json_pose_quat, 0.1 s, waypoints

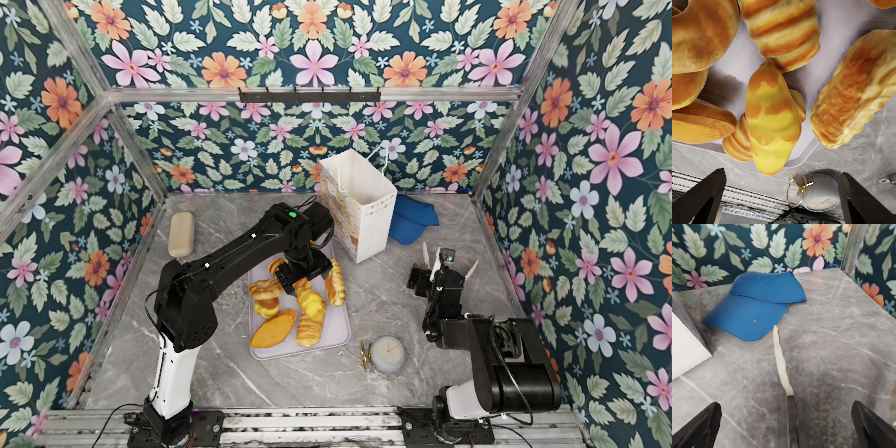R 366 -328 87, 90 -13 -41, -17 -98 -7, 94. L 301 13 133, -5 -13 -99, 54 -84 8, 82. Camera -124 -52 893, 63 -1 -77, -1 -100 0
{"right": {"position": [0.366, -0.328, 0.087], "rotation": [0.016, 0.835, -0.093, 0.541], "gripper": 0.094}, "left": {"position": [0.301, 0.013, 0.133], "rotation": [0.053, 0.957, 0.282, -0.044], "gripper": 0.082}}

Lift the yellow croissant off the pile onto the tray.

{"left": {"position": [0.299, 0.015, 0.091], "rotation": [0.013, 0.960, 0.273, -0.062], "gripper": 0.080}}
